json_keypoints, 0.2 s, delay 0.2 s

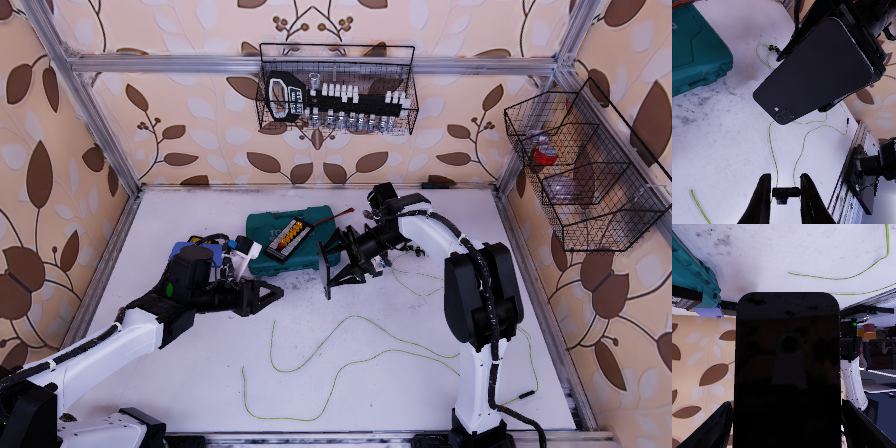R 332 -37 176, -23 84 -49, -97 -26 0, 71. L 270 75 179, 35 -82 -46, -55 -57 61, 18. Camera -145 -45 895, 64 -1 -77, -1 -100 1
{"right": {"points": [358.6, -137.7, 234.6, 375.7, -24.7, 176.1, 287.4, -48.4, 176.0]}, "left": {"points": [228.2, 173.4, 233.7, 259.4, 64.3, 190.5, 279.9, 85.7, 167.4]}}

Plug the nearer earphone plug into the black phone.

{"right": {"points": [358.6, -137.7, 234.6, 365.5, -27.4, 176.1, 297.6, -45.6, 176.0]}, "left": {"points": [261.8, 159.1, 274.9, 289.1, 42.5, 261.8, 310.2, 50.2, 256.6]}}
